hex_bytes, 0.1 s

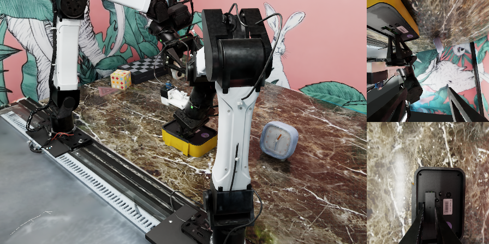R 10 527 830, -24 91 34, 66 -10 74, 19. L 28 382 961, 58 41 -71, 80 -12 58, 71. Camera 579, 0 51 86, 100 0 0

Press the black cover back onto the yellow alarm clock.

8018028088067FA802D0E8008008008008008003B6
